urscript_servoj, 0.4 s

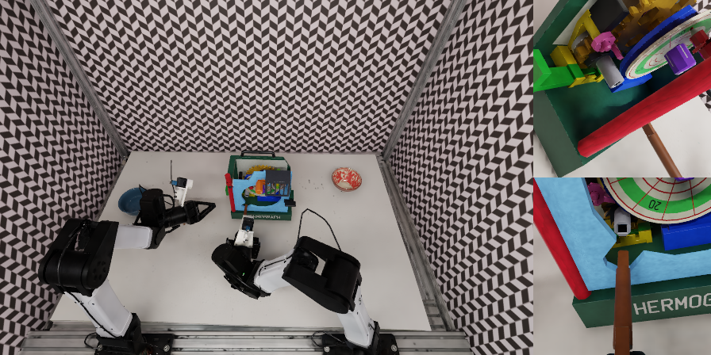R joints 64 115 52 33 59 39, 322 23 87, 96 2 -27, -4 -98 -20, 6. L joints -6 102 39 41 52 -27, 389 134 119, 49 -84 -24, -52 -50 70, 23. Camera -109 -52 870, 64 0 -77, 0 -100 0
servoj([1.1109, 2.0125, 0.9101, 0.5770, 1.0325, 0.6833]) # right
rq_move(239) # right
servoj([-0.0961, 1.7760, 0.6808, 0.7110, 0.9052, -0.4792]) # left
rq_move(192) # left

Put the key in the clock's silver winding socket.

servoj([1.0729, 2.0471, 0.9526, 0.5914, 0.9940, 0.6386]) # right
rq_move(255) # right
rq_move(188) # left
